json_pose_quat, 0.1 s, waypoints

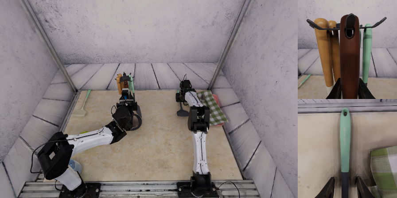R 627 -312 22, 54 0 -84, -1 -100 -1, 30. L 399 60 322, 99 8 11, 8 -100 -3, 23. Camera -148 -54 891, 67 0 -74, -1 -100 0
{"right": {"position": [0.627, -0.312, 0.022], "rotation": [0.001, -0.960, 0.005, -0.279], "gripper": 0.030}, "left": {"position": [0.399, 0.060, 0.322], "rotation": [0.038, -0.665, -0.017, -0.745], "gripper": 0.023}}

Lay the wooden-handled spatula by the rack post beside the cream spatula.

{"right": {"rotation": [0.003, -0.960, 0.001, -0.280], "gripper": 0.031}, "left": {"position": [0.378, 0.073, 0.330], "rotation": [-0.039, -0.730, 0.055, -0.680], "gripper": 0.000}}
